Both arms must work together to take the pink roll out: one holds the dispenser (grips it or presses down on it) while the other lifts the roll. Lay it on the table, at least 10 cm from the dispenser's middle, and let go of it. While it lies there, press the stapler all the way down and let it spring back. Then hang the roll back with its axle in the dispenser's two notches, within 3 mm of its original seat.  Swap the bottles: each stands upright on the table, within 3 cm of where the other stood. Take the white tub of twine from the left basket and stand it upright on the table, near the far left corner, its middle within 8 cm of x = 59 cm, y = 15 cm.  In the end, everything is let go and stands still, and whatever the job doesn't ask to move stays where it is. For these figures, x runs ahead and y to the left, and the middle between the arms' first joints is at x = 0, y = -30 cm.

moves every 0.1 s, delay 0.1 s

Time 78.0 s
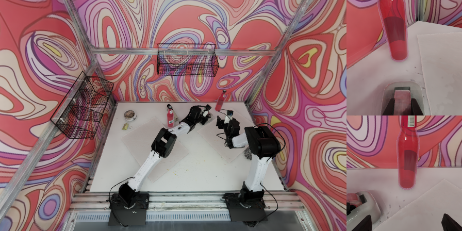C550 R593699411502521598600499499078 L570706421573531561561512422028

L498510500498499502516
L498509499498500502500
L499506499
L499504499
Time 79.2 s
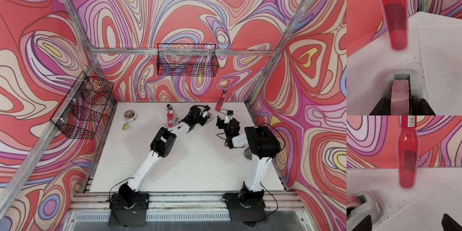C550 R593699411502521598600499499078 L566708417570540559562507422036

L488453493499500489500
L496455497502501490500
L502458498504501491500
L503463497504502493500
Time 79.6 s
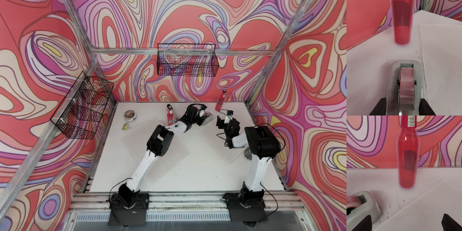C550 R593699411502521598600499499078 L562706416570541558564501423036

L503463497504502493500
L503463497504502493500
L502465498504501494500
L502471500504501495500
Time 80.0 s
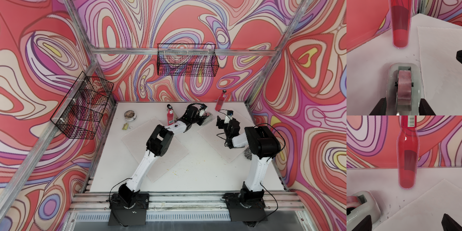C550 R593699411502521598600499499078 L562701416572537558563500422036

L501484500502501497500
hold
L499509500
L498511500
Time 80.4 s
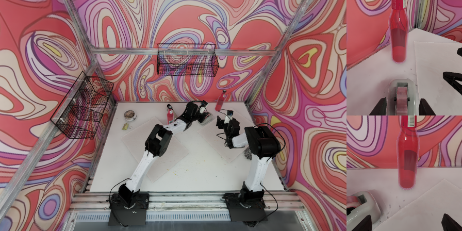C550 R593699411502521598600499499078 L563694416574532559562500421036

L498510501
L498510501
L498510500
L499510500
L499509500
L499509500
L500508500
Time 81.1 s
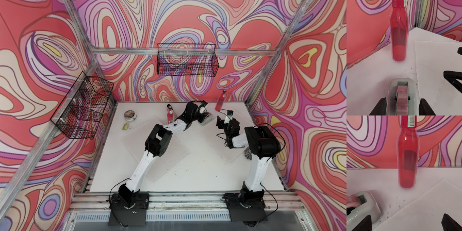C550 R593699411502521598600499499078 L563694416574533558562500422036

L500506500
L500506500
L500505501
L500505501
L500505501
L500504500
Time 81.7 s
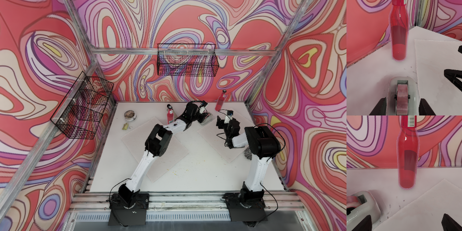C550 R593699411502521598600499499078 L563696416574534558562500422036

L500502500
hold
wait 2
R500499506 L492499497500499500500
R501499511501501500500 L484498493500498501500
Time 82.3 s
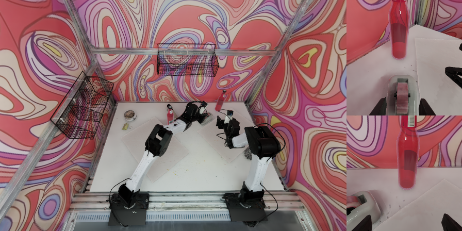C550 R593699411502521598600499499078 L563697416574534558562499422036

R502496525503501500500 L466496485499495502500
R502496536504501500500 L452476480502493500500
R503495544504500500500 L442450480507492497500
R505495547504500500500 L440433483511491495500
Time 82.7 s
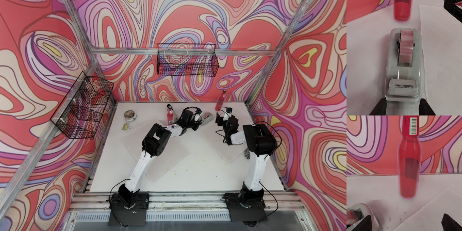C550 R593697420502516599600499498078 L548711406567549555566495425036

R506496547503501499500 L439435484511490495500
R505498547503500499500 L438448481510490497500
R503500545502500499500 L437461478507489498500
R503501544501500499500 L436468476506489500500
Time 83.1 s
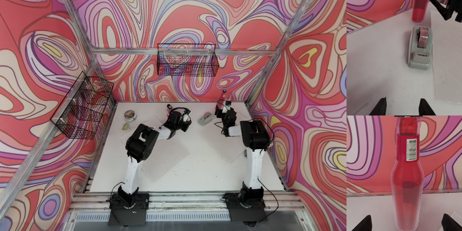C550 R594694436503509600600500497078 L526701398561547563573496432036

R503504538 L436468477505488500500
R503505533499500499500 L435467477506488500500
R503508524 L435467477506487500500
R502510519497500499500 L435472476505486501500
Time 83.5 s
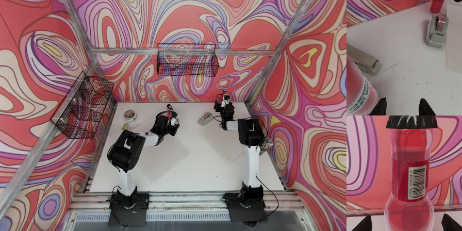C550 R595693448503506600600500497078 L504697389552550570582497442036

R502510512497499499500 L437475476504486502500
R501508508 L438480475502486502500
R501506505498499499460 L451485479501489502500
R502505503498500499460 L463490483500492502500
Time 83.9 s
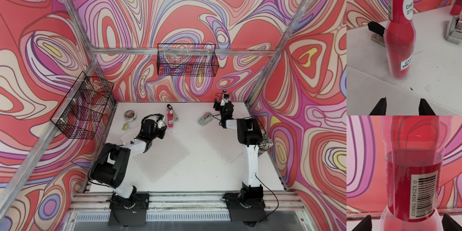C550 R595695450503508600600500497060 L484692382540549578590498456036

R501504503499500499470 L482494489500496502500
R500504503499500499484 L492496492
R500504503499500499484 L497495494
R501504502499500499484 L498493496
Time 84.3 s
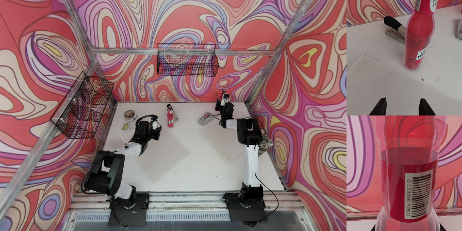C550 R595695451503508600600500497047 L480692380536551578591498459036

R501503501 L498492496
R501504500 L499492498
R501504500 L499495499
R501503500 L500498499
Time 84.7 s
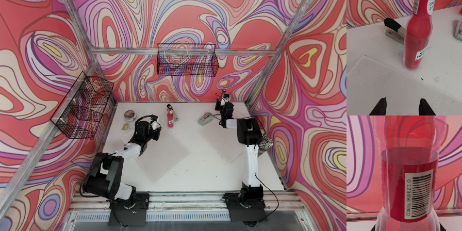C550 R595695451503508600600500497047 L479690379536549579591499459036

R501495500
R501487500
R501476500
R501466499
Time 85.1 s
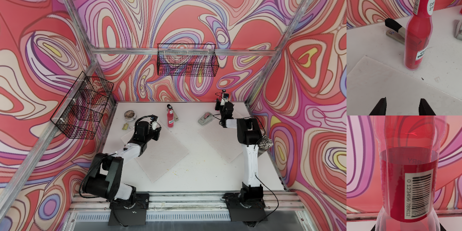C550 R595695451503509600600499497047 L479690379536549579591500459036

R501458498
R501451498
R501452498504500501490
R501452499506500501490
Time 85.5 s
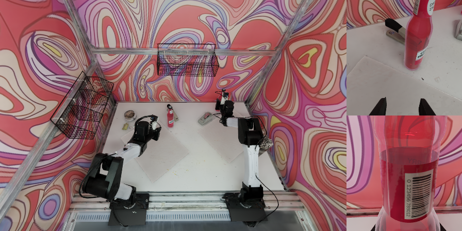C550 R595695451503516599600498498047 L479690379536549579591500459036

R501452499508500501490
R501451499509500501490
R501451499509500501490
R501451500509500501490
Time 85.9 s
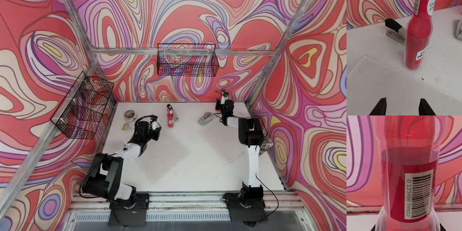C550 R595695451503518598600498498047 L479690379536549579591500459036

R501452500510500502490
R500453501511500502490
R499454501513500502490
R499455502513500501490
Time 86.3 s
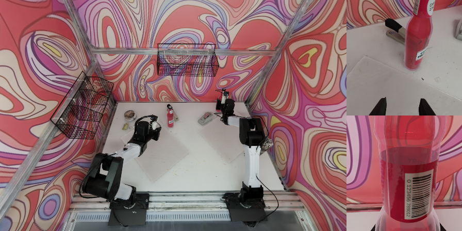C550 R595693450503521598600497497047 L479690379536549579591500459036

R498460502512500501490
R498469502511500501490
R499480502509500501490
R499489502506500501490
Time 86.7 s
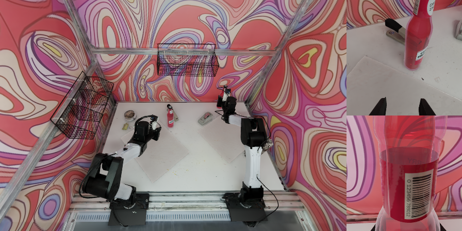C550 R595684451503513599600498497047 L479690379536549579591500459036

R500495502503500501490
hold
R500502501
R500502501
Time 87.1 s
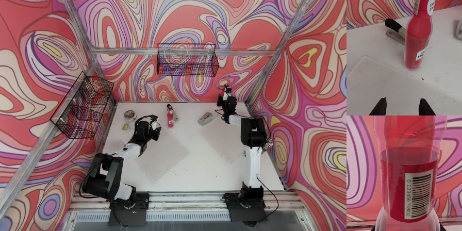C550 R595683451503510599600499497047 L479690379536549579591500459036

R500503501
R500503501
R500503501
R499503501
R500503501
R500503501
R500504501
R499504500
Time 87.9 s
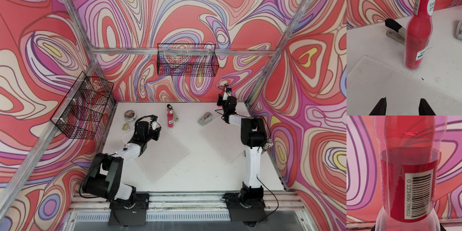C550 R595682451503509600600499497047 L479690379536549579591500459036

R500505500
R500505500
R500505500
R500505491
R499506483
R499506461
R498503442
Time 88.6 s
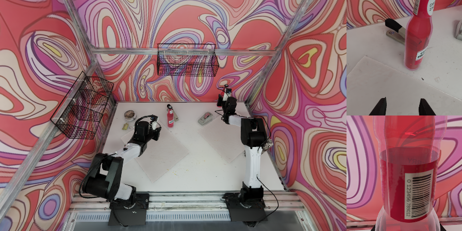C550 R596687448503512599600499497047 L479690379536549579591500459036

R497489429502499500490
R494472427508498500490
R484462432511496500490
R474462436511494500490
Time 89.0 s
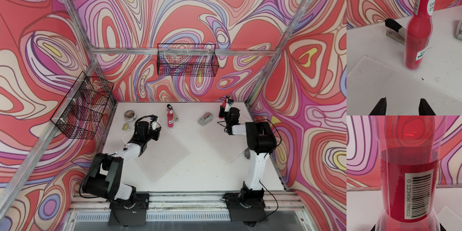C550 R596689424503517598600499497047 L479690379536549579591500459036

R456465446509490500490
R445470452506487500490
R437475460503485500490
R435480462501485500490
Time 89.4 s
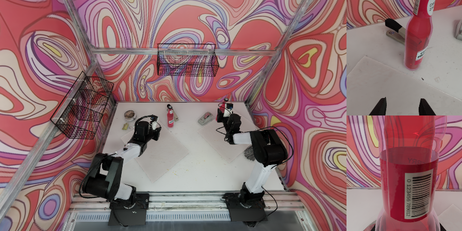C550 R580678410490509599599500510047 L479690379536549579591500459036

R434491472499485499490
R433504479497485498490
R432518489495486497490
R431522497494486497490
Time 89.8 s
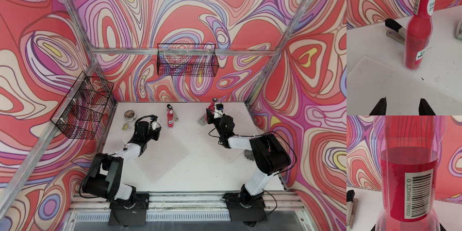C550 R557671402471504596596500529047 L479690379536549579591500459036

R429526507495487497490
R430531510495488497490
R436538512495490496490
R442542511495491496490
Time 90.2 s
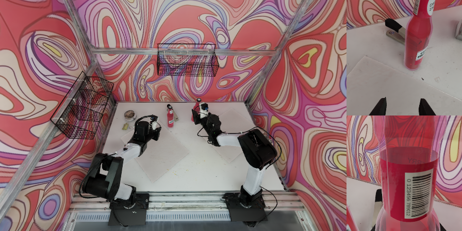C550 R533675405457505590590500543047 L479690379536549579591500459036

R459546509496494497490
R474547505497496497490
R488544501498498498490
R496537499
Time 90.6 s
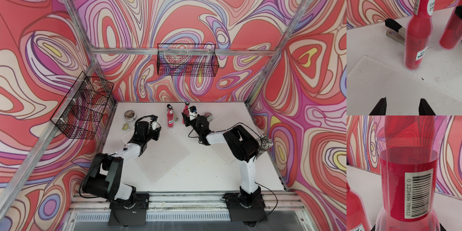C550 R522689408453510587588499548048 L479690379536549579591500459036

R497524498
R498515498
R498509497
R498509497
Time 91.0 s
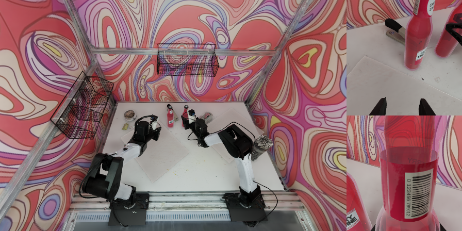C550 R522694408452509588588499548048 L479690379536549579591500459036

R499510497500500500532
R499511497499500499532
R499516496497500498523
R501539494490500493500
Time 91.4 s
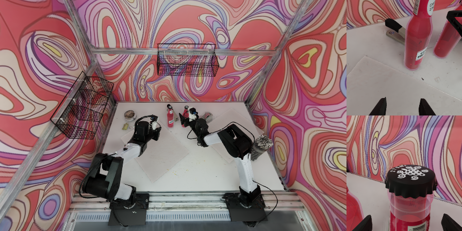C550 R521683410452493588588500548078 L479690379536549579591500459036

R501552493485500490500
R501556493484500489500
R501556493484500489500
R501553494484500490500
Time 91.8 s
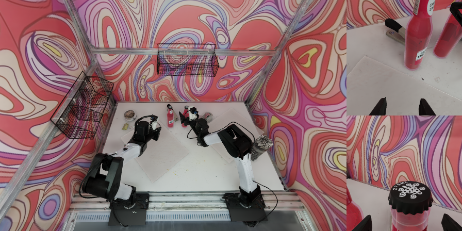C550 R521685408452496588588500548078 L479690379536549579591500459036

R501545497486500491500
R501536499489500493500
R501528500492501495500
R501520500494500496500
